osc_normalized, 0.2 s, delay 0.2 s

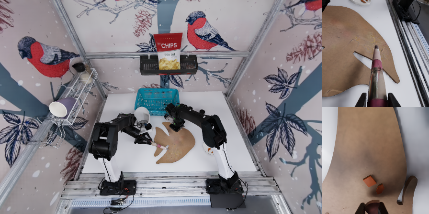R 365 -63 34, 3 -5 -100, 71 -70 6, 14. L 243 129 102, -28 -80 -52, -94 12 33, 24. Camera -118 60 891, 63 -1 -77, -1 -100 0

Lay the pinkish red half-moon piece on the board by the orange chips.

[0.004, -0.015, -0.002, -0.002, 0.001, -0.008, 1.00, 0.000, 0.000, 0.000, 0.000, 0.000, 0.000, 1.00]
